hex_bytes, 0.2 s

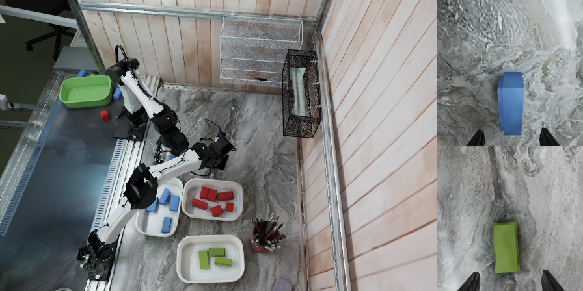R 1 1167 621, 16 87 46, 94 0 -33, 55. L -198 1171 658, 0 100 2, -89 -1 45, 49. Camera 1233, 0 86 51, 100 0 0

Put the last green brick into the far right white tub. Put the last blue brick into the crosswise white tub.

7C97FF84E8217E37E068E8008008008008008007E5
